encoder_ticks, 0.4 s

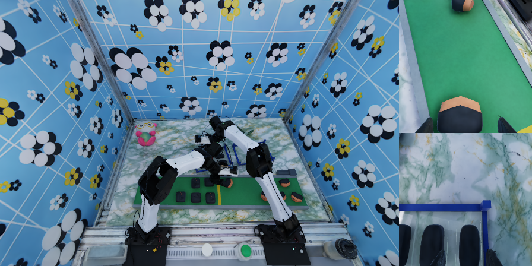R joints 29 149 136 -63 -36 -68, 440 44 61, -10 62 -78, 98 18 2, 39. L joints -44 113 79 -35 41 58, 231 -73 86, -28 -64 -71, -93 36 4, 63. Camera -112 64 893, 63 0 -77, -1 -100 -1
2374,3745,3597,1336,1633,1271,39,1551,3330,2942,1653,2514,2708,63

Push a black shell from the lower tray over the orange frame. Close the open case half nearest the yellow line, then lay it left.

2368,3762,3628,1308,1621,1268,38,1546,3340,2951,1673,2504,2698,63
